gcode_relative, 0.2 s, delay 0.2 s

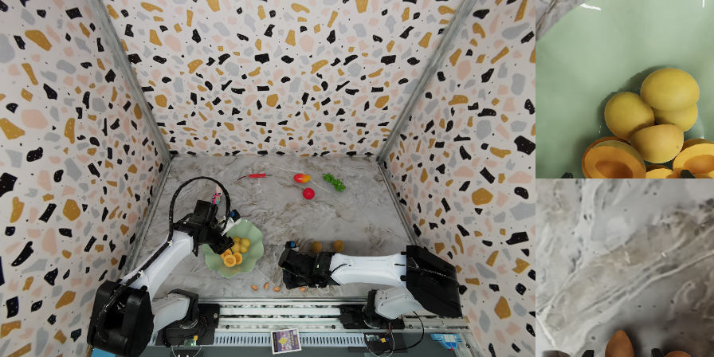R 115 -34 23, 18 31 -93, 27 -93 -25, 30. L 236 199 87, 31 -37 -88, -75 -66 1, 57. Camera -137 54 876, 65 -1 -76, 0 -100 1

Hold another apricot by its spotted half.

T1 G91 G1 X0.0 Y-0.3 Z0.0 A0.0 B0.0 C0.0 S30.0
T2 G91 G1 X0.2 Y1.1 Z-0.5 A0.3 B0.2 C0.1 S58.3
